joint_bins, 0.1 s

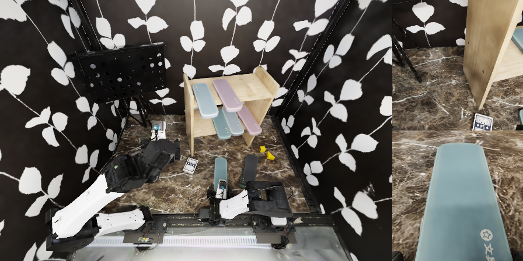R joints 86 112 45 -28 67 96, 172 -65 20, 91 -12 -40, -13 -99 0, 89. L joints -58 57 85 -67 -48 -31, 215 188 389, 90 -7 -44, -7 -100 1, 88. Camera -138 79 887, 64 -2 -77, -1 -100 1

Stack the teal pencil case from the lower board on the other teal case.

124 112 127 130 127 109 244 128 128 128 128 128 128 238
